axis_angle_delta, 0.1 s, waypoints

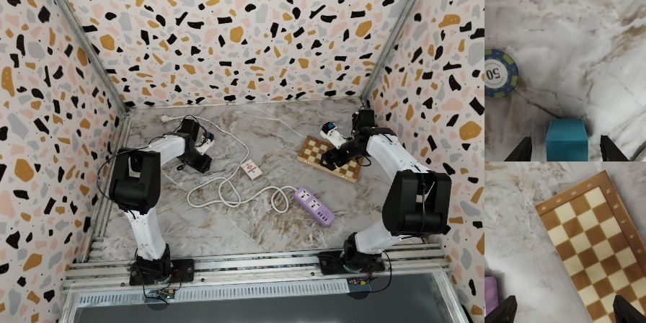R 342 -296 110, 36 23 -90, 53 -85 -1, 88. L 393 193 25, 24 -16 -96, -56 -83 0, 60. Camera -155 40 879, 54 -1 -84, -5 -100 -2

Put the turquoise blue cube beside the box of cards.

right position: 0.0 0.0 0.0; rotation: -0.46 -0.17 -0.87 0.5
left position: -0.1 0.0 -0.8; rotation: -0.84 -0.55 -0.03 0.8; gripper: 4.7
